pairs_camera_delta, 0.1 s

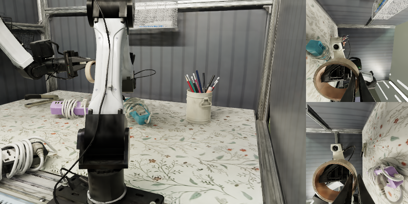R -215 -79 885, -71 -8 70, 9 98 20, 8. L -240 -153 876, 99 -6 -13, -9 -97 -22, 8. Camera 298, 0 -96 -26

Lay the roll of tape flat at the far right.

R: position x=+0 y=+0 z=+0 rotation rx=-0.1 ry=+0.0 rz=+0.1 grip=-8 | L: grip=-8
